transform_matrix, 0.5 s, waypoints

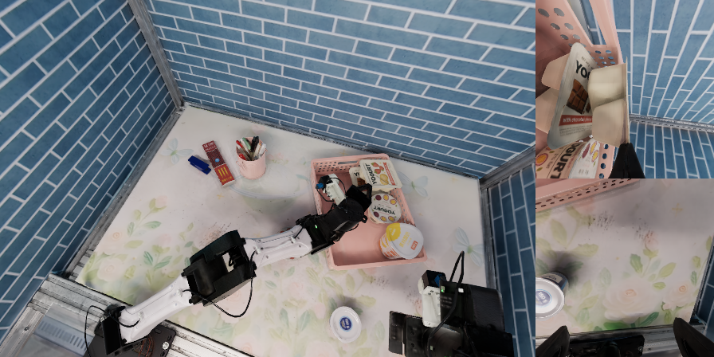R 213 -299 176, 18 -13 -97, 13 -98 16, 92. L 539 -173 112, 90 -41 -16, 15 -4 99, 1. Camera 153 -2 752, 45 15 -88, 32 -95 0
right matrix: 0.974 0.128 0.185 0.213 0.153 -0.979 -0.131 -0.299 0.164 0.156 -0.974 0.176; gripper: 0.092
left matrix: 0.413 0.155 0.897 0.539 0.910 -0.040 -0.412 -0.173 -0.028 0.987 -0.158 0.112; gripper: 0.001

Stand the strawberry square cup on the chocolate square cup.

right matrix: 0.974 0.128 0.185 0.213 0.154 -0.979 -0.132 -0.299 0.164 0.157 -0.974 0.176
left matrix: 0.404 0.161 0.900 0.542 0.914 -0.054 -0.401 -0.166 -0.016 0.985 -0.169 0.100; gripper: 0.029
